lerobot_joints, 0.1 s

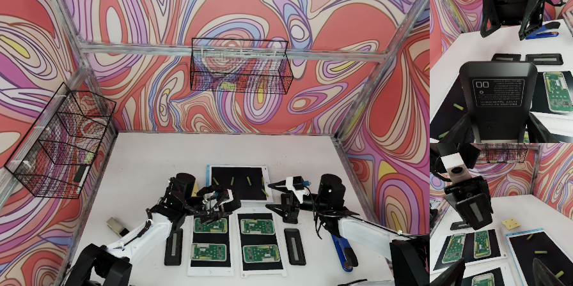R joints 10 81 32 30 -64 -19, 297 -107 188, 27 95 -15, 96 -27 0, 75. L joints -26 80 42 4 43 40, 281 44 170, 25 -88 -41, -96 -16 -22, 58. Camera -87 114 894, 66 -4 -75, -3 -100 3
{"right_j1.pos": 9.5, "right_j2.pos": 81.4, "right_j3.pos": 31.7, "right_j4.pos": 29.7, "right_j5.pos": -64.1, "right_j6.pos": -18.5, "right_grip.pos": 82, "left_j1.pos": -25.9, "left_j2.pos": 80.2, "left_j3.pos": 41.6, "left_j4.pos": 4.2, "left_j5.pos": 43.5, "left_j6.pos": 40.3, "left_grip.pos": 64}

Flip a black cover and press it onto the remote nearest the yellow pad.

{"right_j1.pos": 6.7, "right_j2.pos": 76.9, "right_j3.pos": 34.3, "right_j4.pos": 1.5, "right_j5.pos": -52.5, "right_j6.pos": -12.3, "right_grip.pos": 81, "left_j1.pos": -26.3, "left_j2.pos": 80.7, "left_j3.pos": 50.3, "left_j4.pos": -25.3, "left_j5.pos": 27.5, "left_j6.pos": 50.4, "left_grip.pos": 20}
